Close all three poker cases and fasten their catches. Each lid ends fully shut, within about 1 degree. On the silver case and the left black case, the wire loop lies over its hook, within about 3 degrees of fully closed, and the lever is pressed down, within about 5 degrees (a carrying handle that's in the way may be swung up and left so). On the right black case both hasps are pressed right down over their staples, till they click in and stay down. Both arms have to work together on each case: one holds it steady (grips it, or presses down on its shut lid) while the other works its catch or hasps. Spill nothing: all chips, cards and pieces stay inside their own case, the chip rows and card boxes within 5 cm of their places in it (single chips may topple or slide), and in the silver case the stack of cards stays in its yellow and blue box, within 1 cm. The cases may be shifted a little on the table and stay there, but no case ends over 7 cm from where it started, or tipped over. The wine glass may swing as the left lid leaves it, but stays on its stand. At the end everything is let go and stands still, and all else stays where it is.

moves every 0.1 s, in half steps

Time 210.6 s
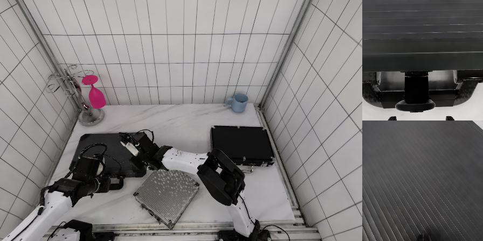C550 R448693362437566540553498585000 L421701333501587549600498501041

R524590485483498478500 L494494485526496505500
R524590485483498478500 L491492492518496504500
R524590485483498478500 L490492500508496504500
R524590485483498478500 L490500497
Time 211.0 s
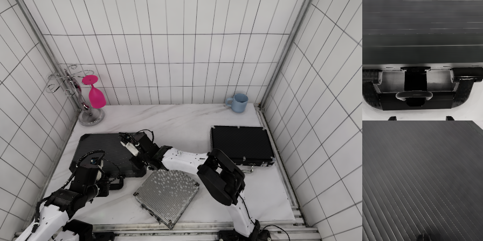C550 R448693362437566540553498585000 L421700333501581558600498502041

R524590485483498478500 L492500496
R524590485483498478500 L492500493
R524590485483498478500 L492500493
R524590485483498478500 L495502494
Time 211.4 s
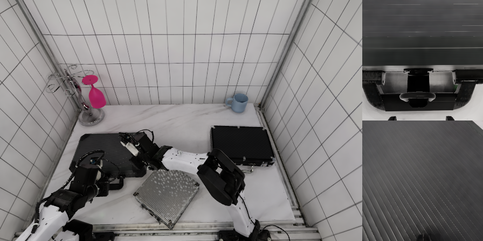C550 R448693362437566540553498585000 L421700333499581559600499502041

R524590485483498478500 L495504494
R524590485483498478500 L498504494
R524590485483498478500 L499502496
R524590485483498478500
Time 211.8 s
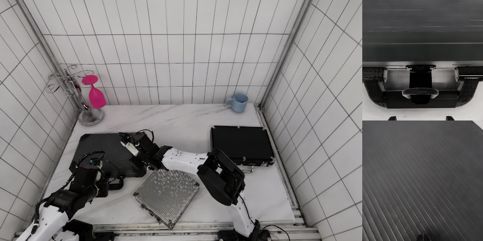C550 R448693362437566540553498585000 L420700332498581558600500503041

R524590485483498478500
R524590485483498478500
R524590485483498478500
R524590485483498478500 L500500510508500501476
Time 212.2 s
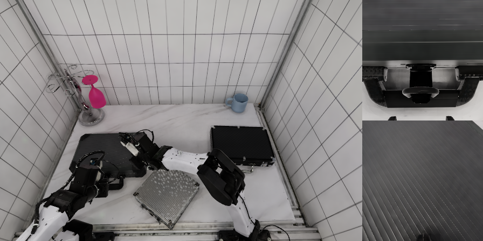C550 R448693362437566540553498585000 L420700332498582558600500503036

R524590485483498478500 L501500517518500501476
R524590485483498478500 L499500526516500501486
R524590485483498478500 L501494534513500500500
R524590485483498478500 L503490543510502500500
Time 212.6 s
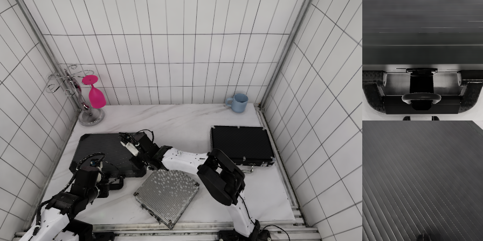C550 R448693362437566540553498585000 L420702334498579561600500503018

R524590485483498478500 L502492546507502500500
R524590485483498478500 L503488543509502498500
R524590485483498478500 L507486542509504498500
R524590485483498478500 L506482541512502499500
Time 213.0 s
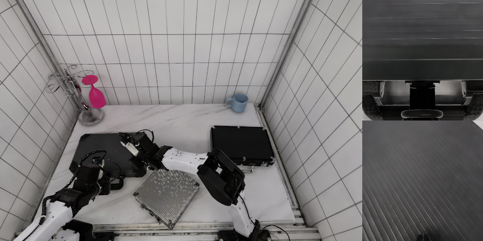C550 R448693362437566540553498585000 L420704336497580559600501503018

R524590485483498478500 L503480538513502498500
R524590485483498478500 L504484532513502498500
R524590485483498478500 L505492526510502497500
R524590485483498478500 L506502521508504497500
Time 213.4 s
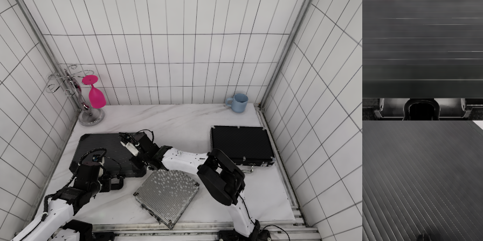C550 R448693362437566540553498585000 L420703339497578562600501504018

R524590485483498478500 L504510515
R524590485483498478500 L504514512
R524590485483498478500 L507514512
R524590485483498478500 L507514510
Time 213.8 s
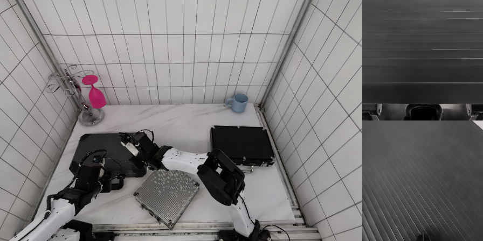C550 R448693362437566540553498585000 L419706340497578562600501504017

R524590485483498478500 L507514510
R524590485483498478500 L506514508
R524590485483498478500 L508516507
R524590485483498478500 L506516508
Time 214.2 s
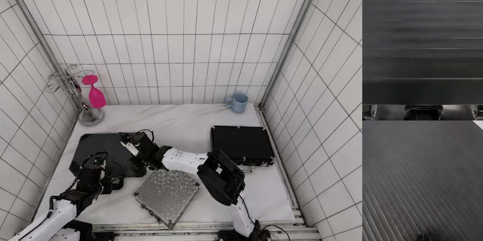C550 R448693362437566540553498585000 L419709339497578562600501504017

R524588485483498478500 L507516512
R524590485483498478500 L508512517
R524590485483498478500 L506510518
R524590485483498478500 L506506521506502498500
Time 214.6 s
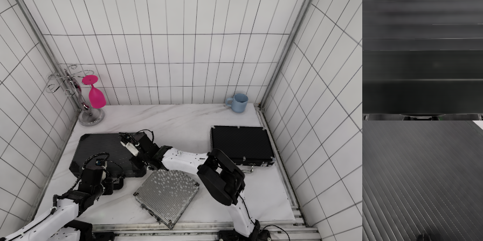C550 R448693362437566540553498585000 L419713340497579561600501503017

R524590485483498478500 L507502522506502498500
R524590485483498478500 L506498521506502498500
R524590485483498478500 L505494519508502497500
R524590485483498478500 L504492515506502498500
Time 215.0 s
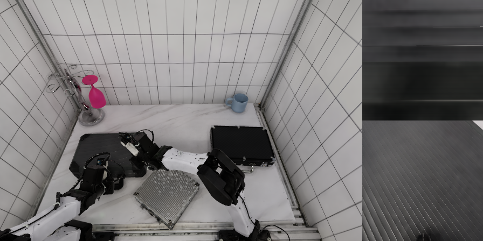C550 R448693362437566540553498585000 L420714341497579561600501503017

R524590485483498478500 L505492514506502498500
R524590485483498478500 L504494512504504499500
R524590485483498478500 L504494512506504498500
R524590485483498478500 L506490501506502498500
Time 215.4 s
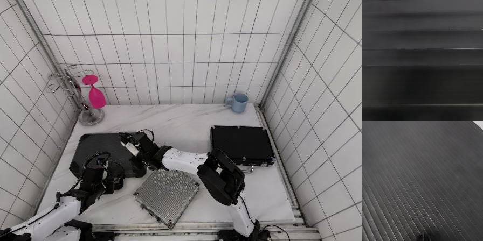C550 R448693362437566540553498585000 L420714341497579561600501503017

R524590485483498478500 L506486491506502498500
R524590485483498478500 L505476474500502497500
R524590485483498478500 L503474458493500498500
R524590485483498478500 L503472438482500499500
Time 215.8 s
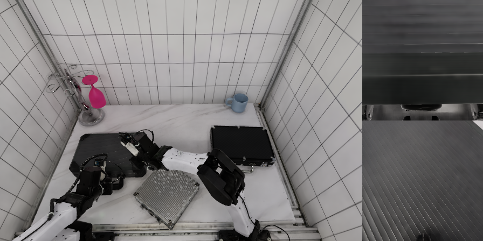C550 R448693362437566540553498585000 L420709339499576565600500502017

R524590485483498478500 L504468426473500501500
R524590485483498478500 L501466429471498502500
R524590485483498478500 L497474430471496502500
R524588485483498478500 L489496443474494505500
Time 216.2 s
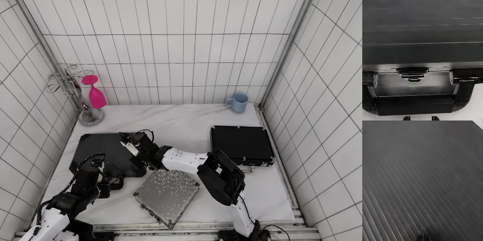C550 R448693362437566540553498585000 L422702333501579561600498500017

R524590485483498478500 L487504457481494505500
R524590485483498478500 L489506473485496504500
R524590485483498478500 L492498483492496503500
R524590485483498478500 L496494491
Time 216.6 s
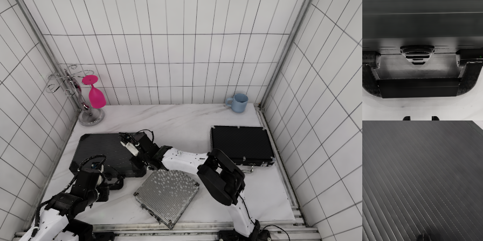C550 R448693362437566540553498585000 L421704328499584555600500502017

R524590485483498478500 L497492492
R524590485483498478500 L498492497
R524590485483498478500 L498494497
R524590485483498478500
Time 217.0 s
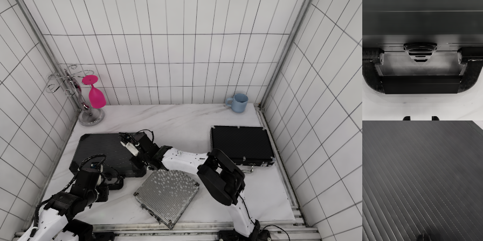C550 R448693362437566540553498585000 L420703328498584554600500503017

R524590485483498478500
R524590485483498478500
R524590485483498478500
R524590485483498478500
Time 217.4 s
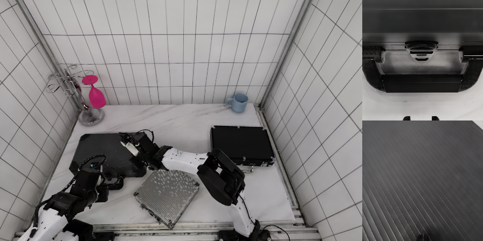C550 R448693362437566540553498585000 L420703327498585553600501503017

R522564486483498478540 L496484498499502498540
R519540488483498478540 L491470494499500498540
R516514485484496479540 L488458491496502498540
R513492480484494482540 L488460484492504499536
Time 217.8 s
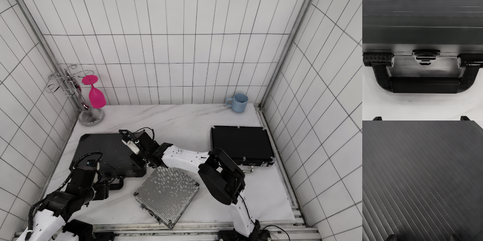C550 R450693363441571539554498584055 L419697328497583555600500505074

R516466478489494488540 L489466478489506498527
R517442477492494493528 L489470473487506500510
R522418476497494500511 L492474473487508500500
R521402479501494504500 L493478475487508500500
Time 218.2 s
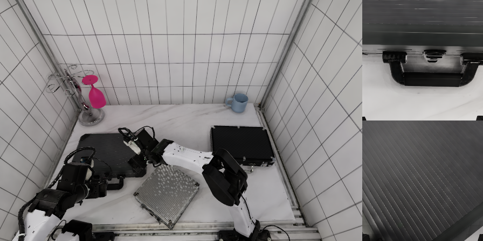C550 R455691359447578534554500584091 L416689326496584553600501506091

R515394484504494509500 L496484478489508498500
R504414492506494508500 L499494483490508497500
R502428493506494508500 L503504488490506497500
R502440493505494506500 L506508491493506498500
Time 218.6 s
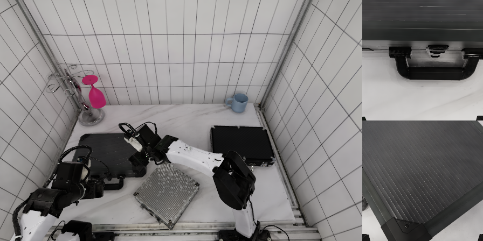C550 R458683357447578534554500584091 L415687324496586551600501505091

R502440493505494506500 L508508494495506496500
R501434494507494510500 L508506497496506498500
R498432497507494510500 L508506497496506498500
R496434498508494511500 L506504498
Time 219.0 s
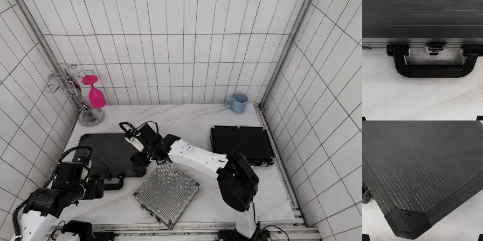C550 R460680355448579533554500584091 L415687324497586550600501504091

R496436498508494511500 L504504499
R496436498508494511500
R494440499507494510500
R493446500507494510500
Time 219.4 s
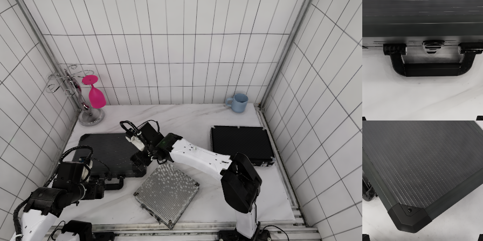C550 R461678354448579533554500584091 L416688324499587549600500502091

R490450503507494510500
R488452504508494511500
R488450504508494511500
R486450505508494511500
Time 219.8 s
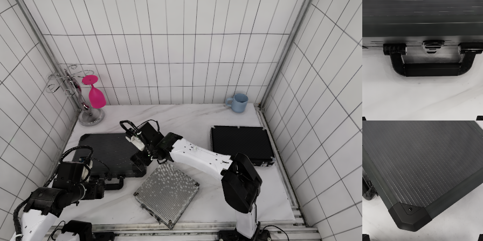C550 R461676354447578533554500584091 L416688324499587549600500502091

R488454504508494511500
R491468502506496508500
R496486501
R495498504
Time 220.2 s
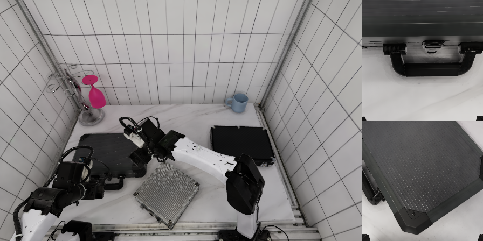C550 R460671354444575534552500586091 L416688324499587549600500502091

R495502504
R495504504
R498504504
R498506504
R500506503
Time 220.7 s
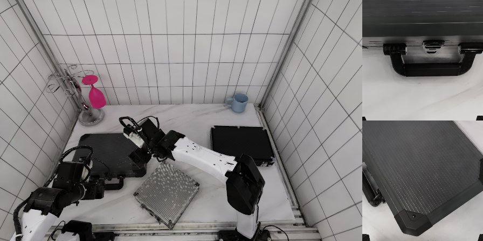C550 R459671354443574535552500586091 L416688324499587549600500502091

R500506503
R500508503
R498508501
R500506500
R501506502
R500508500
R500508500
R500506500
R500504500
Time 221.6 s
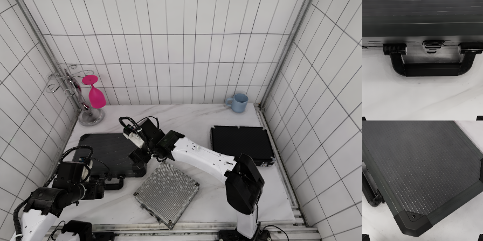C550 R459671355443575535552500586091 L416688324499587549600500502091

hold
hold
hold
hold
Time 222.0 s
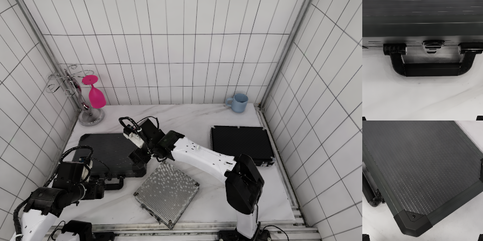C550 R459671355443575535552500586091 L416688324499587549600500502091

hold
hold
hold
hold
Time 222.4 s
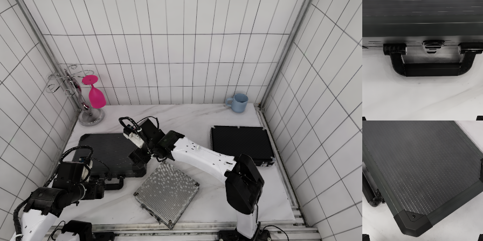C550 R459671355443575535552500586091 L416688324499587549600500502091

hold
hold
hold
hold
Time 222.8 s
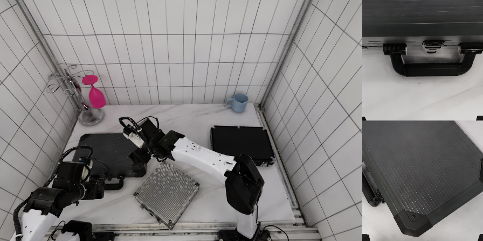C550 R459671355443575535552500586091 L416688324499587549600500502091

done
